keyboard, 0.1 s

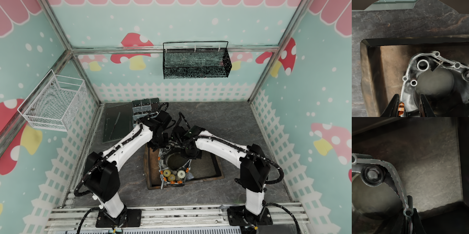R 93 786 354, 9 99 13, 99 -7 -15, 7. L -71 745 393, 7 98 16, 99 -9 8, 25. Camera 886, 1 79 62, 100 -1 0

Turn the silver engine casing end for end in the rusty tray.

R> x7 L> d1 f1 w6 e3
